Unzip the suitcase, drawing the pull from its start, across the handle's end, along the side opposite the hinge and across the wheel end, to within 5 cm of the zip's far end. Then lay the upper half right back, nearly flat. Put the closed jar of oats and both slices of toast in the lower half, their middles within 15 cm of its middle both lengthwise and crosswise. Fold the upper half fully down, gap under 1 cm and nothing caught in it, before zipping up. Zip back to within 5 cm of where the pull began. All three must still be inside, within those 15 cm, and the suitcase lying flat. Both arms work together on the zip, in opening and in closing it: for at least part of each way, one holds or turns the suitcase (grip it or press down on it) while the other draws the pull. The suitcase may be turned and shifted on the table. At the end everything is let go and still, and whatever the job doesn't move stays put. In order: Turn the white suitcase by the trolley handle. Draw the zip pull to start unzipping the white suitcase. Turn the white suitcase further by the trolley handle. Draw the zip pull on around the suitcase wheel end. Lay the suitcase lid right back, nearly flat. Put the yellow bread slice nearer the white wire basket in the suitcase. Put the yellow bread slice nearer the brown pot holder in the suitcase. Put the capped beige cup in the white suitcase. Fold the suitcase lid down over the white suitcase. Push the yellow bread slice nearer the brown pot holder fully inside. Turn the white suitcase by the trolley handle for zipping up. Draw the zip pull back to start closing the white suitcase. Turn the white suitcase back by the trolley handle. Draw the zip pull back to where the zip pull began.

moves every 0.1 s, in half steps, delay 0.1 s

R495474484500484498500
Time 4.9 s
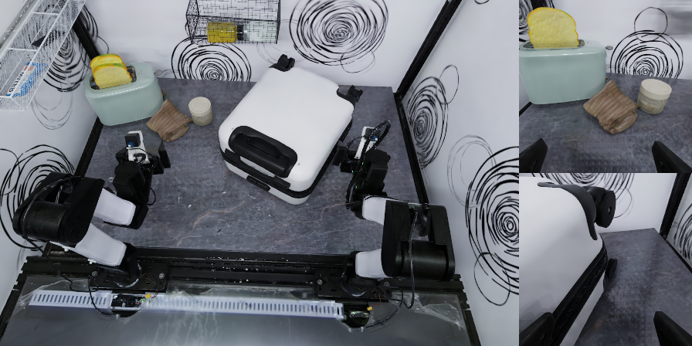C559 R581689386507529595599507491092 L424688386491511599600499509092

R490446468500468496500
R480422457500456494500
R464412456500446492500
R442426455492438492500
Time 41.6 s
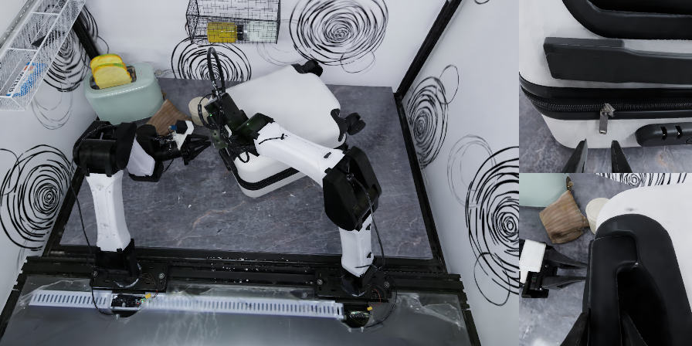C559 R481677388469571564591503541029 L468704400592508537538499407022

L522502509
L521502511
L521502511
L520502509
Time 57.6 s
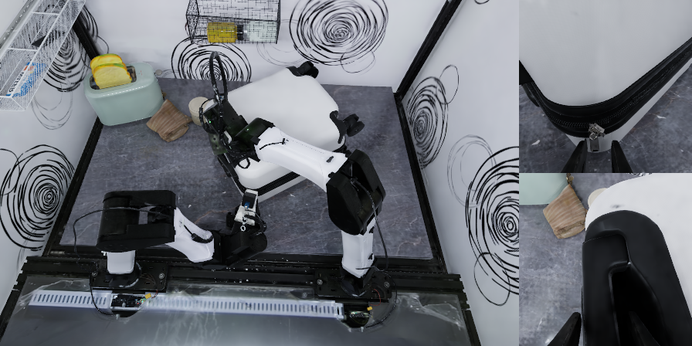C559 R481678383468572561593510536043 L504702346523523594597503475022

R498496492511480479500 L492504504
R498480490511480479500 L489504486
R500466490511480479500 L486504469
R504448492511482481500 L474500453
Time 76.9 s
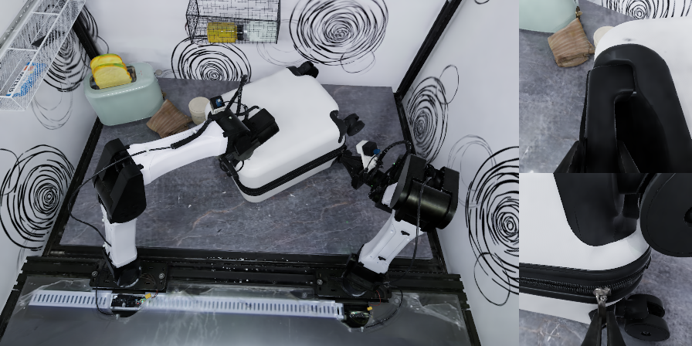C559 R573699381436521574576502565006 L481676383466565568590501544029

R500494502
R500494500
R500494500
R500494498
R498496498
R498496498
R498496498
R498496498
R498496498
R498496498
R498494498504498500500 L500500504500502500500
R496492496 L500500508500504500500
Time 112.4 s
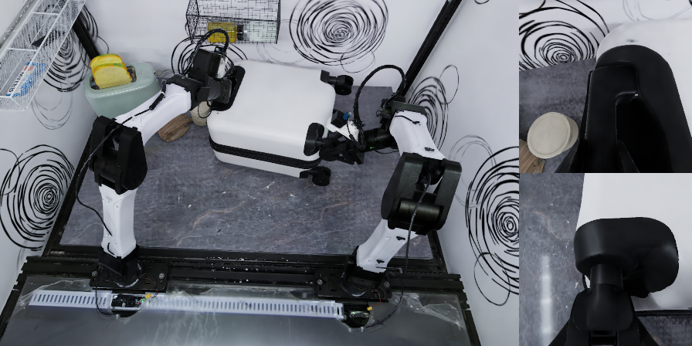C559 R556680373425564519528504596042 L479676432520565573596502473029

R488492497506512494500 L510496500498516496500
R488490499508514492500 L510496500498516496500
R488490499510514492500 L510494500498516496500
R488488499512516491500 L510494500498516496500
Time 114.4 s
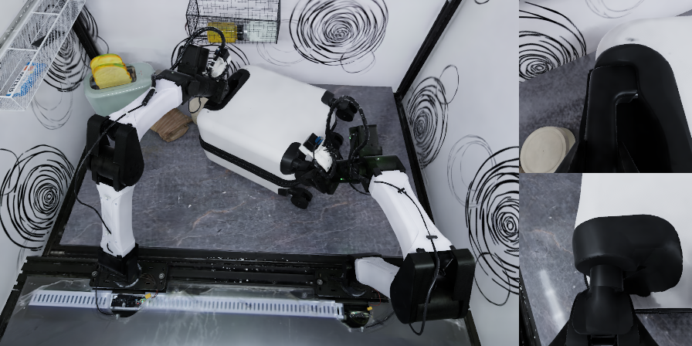C559 R539680354436568535553506585042 L481676432539567564585501447029

R489488517514530495500 L512492501502516494500
R489488519516530497500 L512494501502516494500
R489488521516532497500 L512494501502516494500
R489488521516532499500 L512492503502516496500
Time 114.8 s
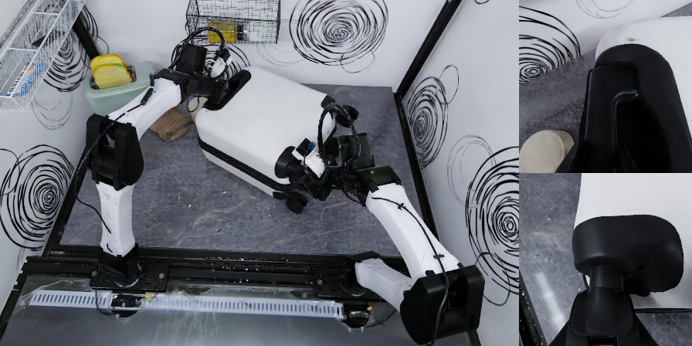C559 R535680350439569539558504582042 L481676431543566561582501442029

R489486523514534499500 L512492503502518496500
R489486523516534501500 L512494501500518496500
R489486523514534501500 L514492501502518496500
R487484523516536503500 L514492499502518496500
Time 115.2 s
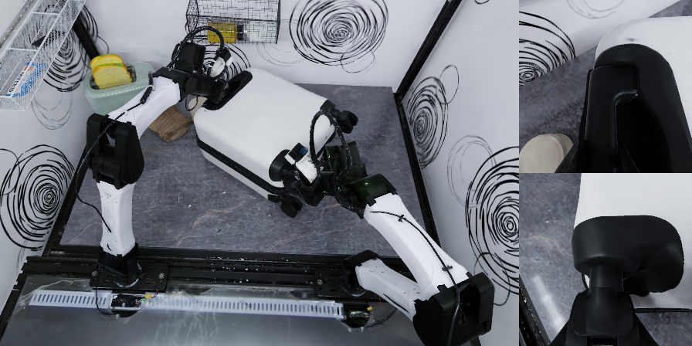C559 R531680347443570543562502578042 L482676431546567559578501438029

R487484523514536503500 L514494499502518494500
R487484523516536505500 L514492499502518494500
R485482525516536507500 L514494499502518496500
R483482525516536507500 L514494499502518496500
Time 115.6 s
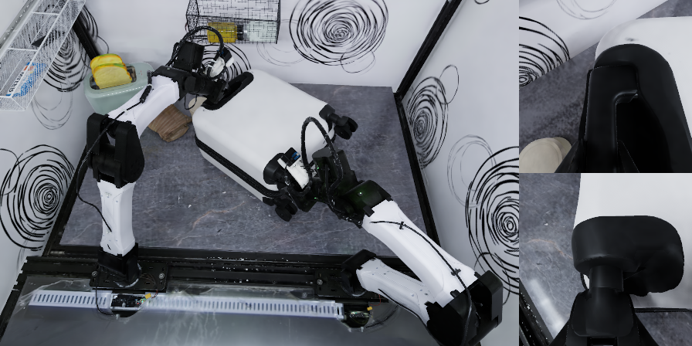C559 R526680344447570547566500575042 L482676431550566556574500433029

R483480523514536509500 L514492499502518496500
R481480523514536509500 L516492499502520496500
R479480521515536511500 L516494497502520496500
R477478521515536511500 L516494497502520496500
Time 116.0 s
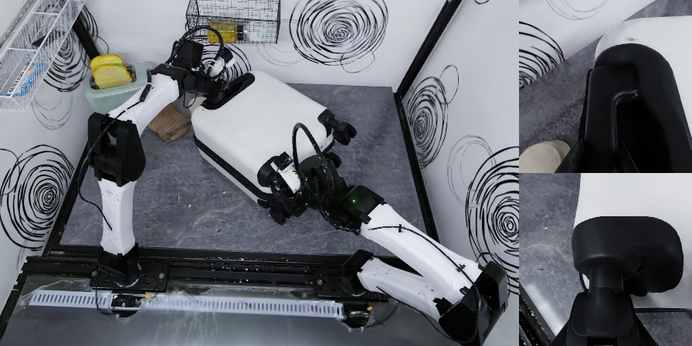C559 R522680342450570551570498571042 L483676431553567552570500429029

R475478521513536513500 L516492497502520494500
R473478521513536513500 L516492497502520496500
R471478519513534513500 L516492497502520496500
R471476517513534515500 L516494495502520496500
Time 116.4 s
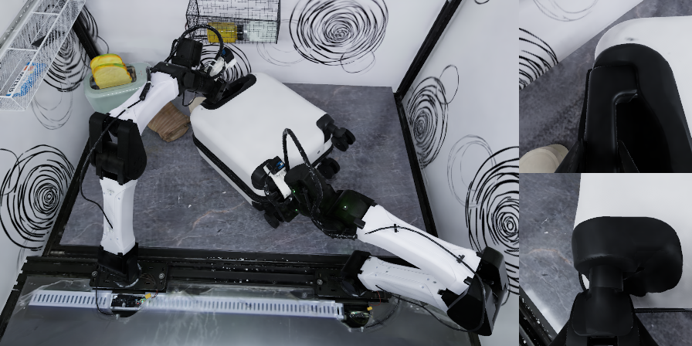C559 R518680339454569555575497567042 L484676430556567549566500425029

R469476516511534516500 L516492495502520496500
R467478516511534516500 L516492493504520496500
R467478514511532516500 L518492493504520496500
R467478514511532518500 L518492493504518496500
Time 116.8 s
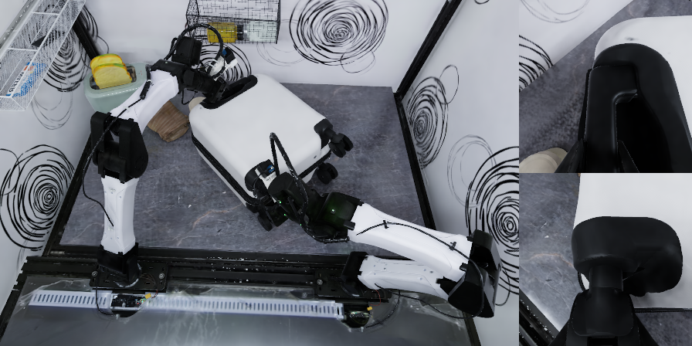C559 R513680337458570558578496562042 L485676430559567545561499421029

R465478512511532518500 L518492493502518496500
R463478512509532518500 L518492495502518496500
R460478510509532520500 L518492495502518496500
R460480510509530520500 L518492493504516496500
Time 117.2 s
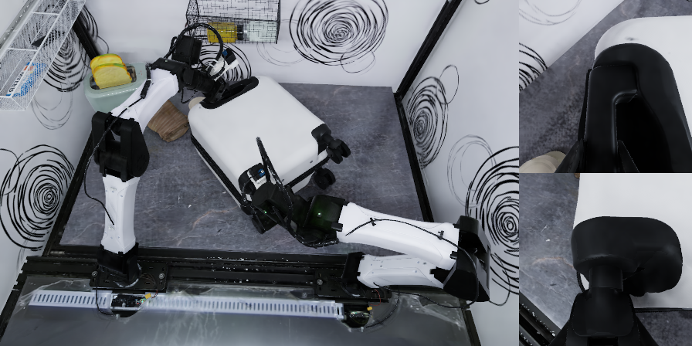C559 R509680335462570561582494557042 L485676429561567542556499417029

R460480508509530520500 L520492493504516494500
R458480508509530520500 L518492493504514496500
R454480508509532522500 L518492495502514496500
R452480508509532522500 L520492493502514496500
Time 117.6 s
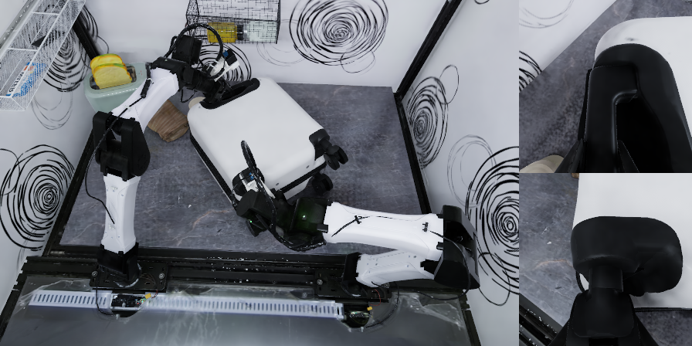C559 R504680333467570563585493552042 L486676428564567538552499415029

R452480508511530523500 L520492493502514496500
R452482508511530523500 L522492493502512496500
R450482508511530525500 L522492493502512496500
R448482508509530526500 L524492491502512496500
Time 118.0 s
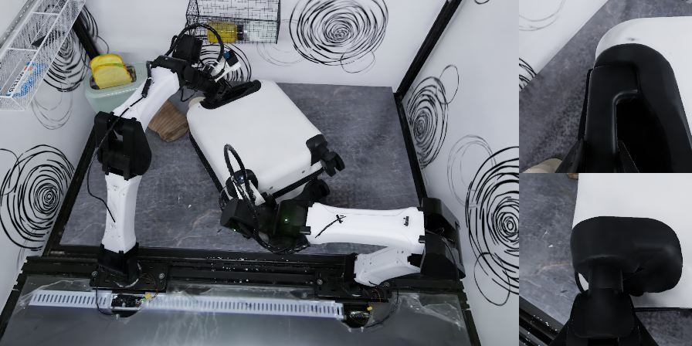C559 R500680331472570566588491547042 L487676428566567535548500412029

R448482506509530526500 L524492491502512496500
R446482507509532526500 L525492489502512496500
R444482507511532527500 L525492489502512496500
R442484509511532529500 L527492489502512496500
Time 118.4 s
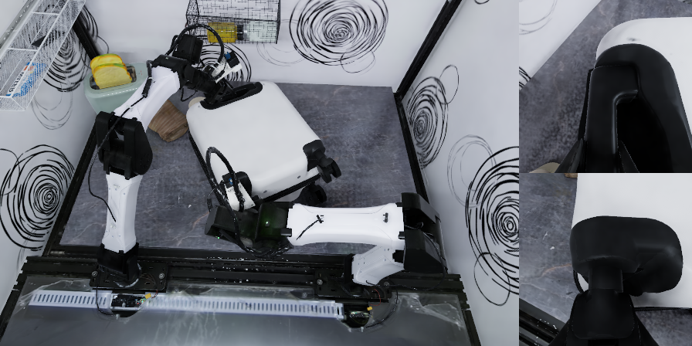C559 R495680330478571567591489541043 L488676426568566532543500410029

R442484509511532529500 L527490489502512496500
R440484511511532529500 L529492489502510496500
R440484511512532531500 L529490487502510496500
R438484511514532533500 L531490486500510496500
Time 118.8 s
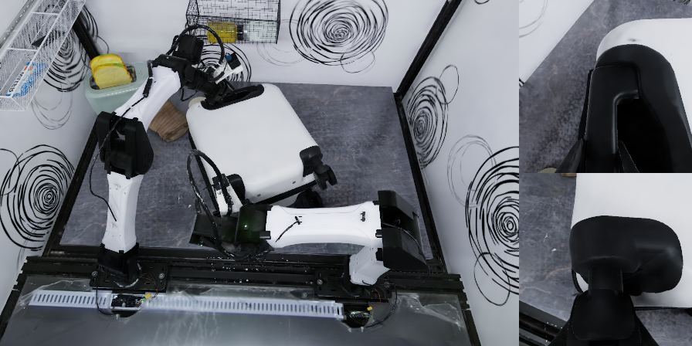C559 R491680328484571568593487535043 L490676425570566528538500407029

R434484511514532535500 L533490484500510496500
R433486513514534535500 L533490484500512496500
R433488513514534535500 L533490482500512496500
R431490513516534537500 L535492480500510496500
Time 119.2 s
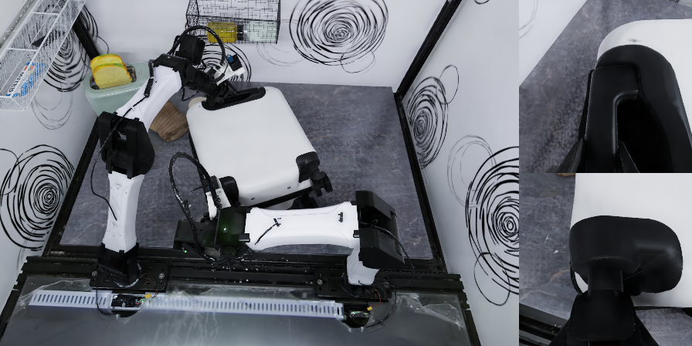C559 R486680326490572569595485529043 L491676423572565525533500406029

R433492515516532537500 L533492480500510498500
R441492519516530537500 L531492484500506498500
R443494519516526537500 L529492487
R443496519516522537500 L528494491498502498500
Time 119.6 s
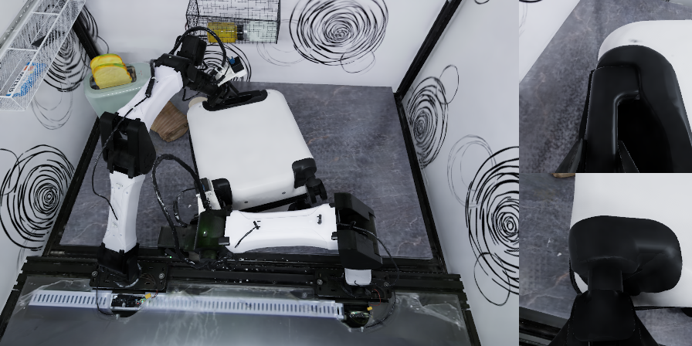C559 R482680325495571570596484523043 L492676422573565522528500404029

R441496517516520537500 L528494491
R437498517514520539500 L528494493
R433500517514520539500 L528494493498502498500
R435500517514518539500 L526494493
